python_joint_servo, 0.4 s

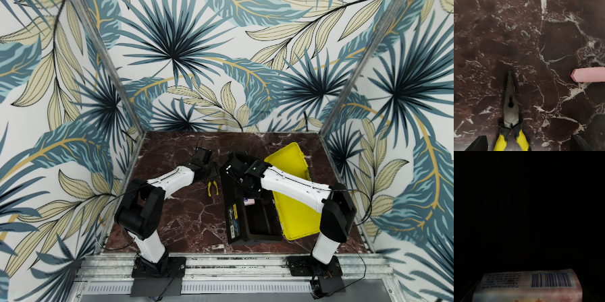R joints 50 103 85 -63 7 48, 250 -32 125, 17 5 -98, 4 -100 -4, 78. L joints -25 99 62 -17 0 -37, 395 121 87, 52 -24 -82, 11 -93 35, 67. Camera -109 59 880, 63 -2 -78, -1 -100 2
right.servo_j([0.878, 1.797, 1.482, -1.096, 0.122, 0.839])
right.gripper.move(0.078)
left.servo_j([-0.441, 1.734, 1.089, -0.297, -0.008, -0.643])
left.gripper.move(0.067)

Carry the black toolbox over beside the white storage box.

right.servo_j([0.876, 1.799, 1.480, -1.091, 0.122, 0.843])
right.gripper.move(0.079)
left.servo_j([-0.441, 1.735, 1.089, -0.296, -0.009, -0.644])
left.gripper.move(0.068)
